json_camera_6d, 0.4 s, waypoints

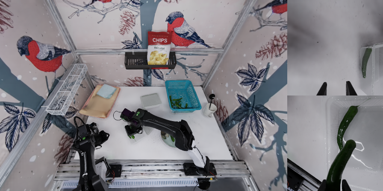R -87 264 808, -27 65 71, 84 -20 51, 17. L -260 287 814, 28 13 95, 79 -59 -15, 26. Camera 898, 0 -64 -77
{"right": {"position": [-0.087, 0.264, 0.808], "rotation": [-0.472, -0.732, 0.492, 0.838, -0.199, 0.508], "gripper": 0.017}, "left": {"position": [-0.260, 0.287, 0.814], "rotation": [-0.543, -0.794, 0.273, 0.791, -0.593, -0.151], "gripper": 0.026}}

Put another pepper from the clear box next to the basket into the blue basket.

{"right": {"position": [0.004, 0.143, 0.755], "rotation": [-0.483, -0.811, 0.330, 0.812, -0.274, 0.515], "gripper": 0.016}, "left": {"position": [-0.260, 0.286, 0.814], "rotation": [-0.544, -0.794, 0.272, 0.791, -0.593, -0.151], "gripper": 0.026}}
